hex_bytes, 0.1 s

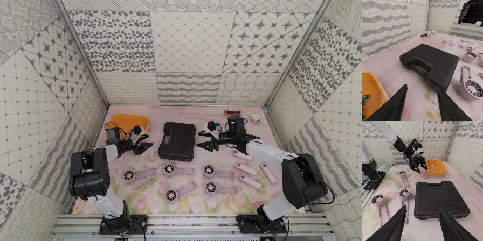R 100 691 449, -94 32 14, 16 1 99, 59. L -170 768 490, 82 32 47, 50 -3 -86, 59. Camera 886, 1 77 64, 100 -1 0

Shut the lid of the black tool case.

8008008008008008005487FD7FF7FB80080080054C
